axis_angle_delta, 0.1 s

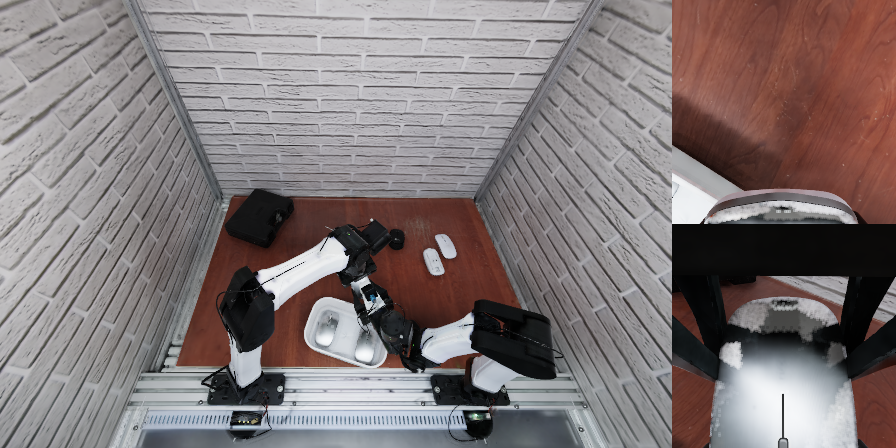R 246 -14 134, 91 39 -16, 42 -88 22, 55. L 279 9 163, 26 -10 -96, 42 -88 21, 56. Camera -111 83 882, 63 -2 -78, 0 -100 2

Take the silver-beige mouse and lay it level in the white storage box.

right position: 0.0 0.0 0.0; rotation: 0.02 -0.99 0.17 0.3; gripper: 8.4
left position: -0.1 0.0 0.1; rotation: -0.99 -0.16 -0.01 0.5; gripper: 4.1
